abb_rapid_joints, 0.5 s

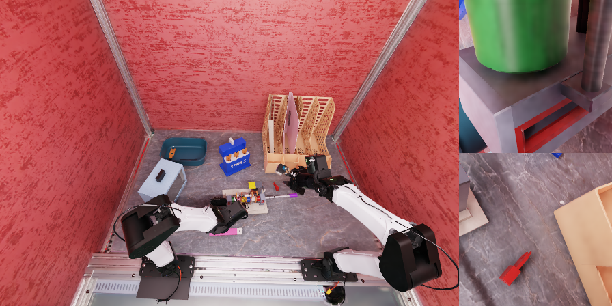R joints 17 74 49 -24 -12 -49, 322 -170 147, 54 38 -75, 82 -42 38, 28. L joints -58 89 35 -14 -49 35, 251 137 57, 77 19 -61, -62 -2 -79, 18. Camera -135 86 872, 63 0 -77, 2 -100 2
T_ROB_R: MoveAbsJ [17.2,74.2,48.6,-24.2,-12.3,-48.6], vmax, fine, tool0;
T_ROB_R: g_MoveTo 28.2;
T_ROB_L: MoveAbsJ [-58.0,88.9,34.8,-14.4,-48.8,34.9], vmax, fine, tool0;
T_ROB_L: g_MoveTo 18.2;

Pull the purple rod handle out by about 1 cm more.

T_ROB_R: MoveAbsJ [5.0,68.1,42.5,-33.2,-19.6,-79.0], vmax, fine, tool0;
T_ROB_R: g_MoveTo 37.2;
T_ROB_L: MoveAbsJ [-58.2,88.8,35.0,-13.4,-48.0,34.9], vmax, fine, tool0;
T_ROB_L: g_MoveTo 15.4;
